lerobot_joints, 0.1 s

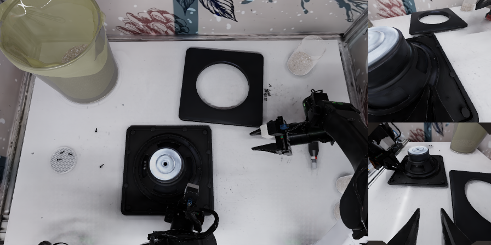R joints -6 118 77 -67 -60 -109, 335 -193 98, -5 88 -48, 100 6 -1, 41. L joints -78 103 39 6 -49 -48, 190 -4 42, 81 -20 -55, -26 -97 -4, 7. Camera 147 2 848, 31 1 -95, 0 -100 -1
{"right_j1.pos": -5.7, "right_j2.pos": 117.8, "right_j3.pos": 77.4, "right_j4.pos": -67.2, "right_j5.pos": -59.8, "right_j6.pos": -109.2, "right_grip.pos": 43, "left_j1.pos": -78.4, "left_j2.pos": 102.6, "left_j3.pos": 38.5, "left_j4.pos": 6.3, "left_j5.pos": -48.9, "left_j6.pos": -47.6, "left_grip.pos": 7}

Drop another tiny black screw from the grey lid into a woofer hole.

{"right_j1.pos": -5.7, "right_j2.pos": 117.8, "right_j3.pos": 77.4, "right_j4.pos": -67.2, "right_j5.pos": -59.8, "right_j6.pos": -109.2, "right_grip.pos": 43, "left_j1.pos": -78.3, "left_j2.pos": 102.7, "left_j3.pos": 38.9, "left_j4.pos": 5.5, "left_j5.pos": -48.6, "left_j6.pos": -47.7, "left_grip.pos": 23}
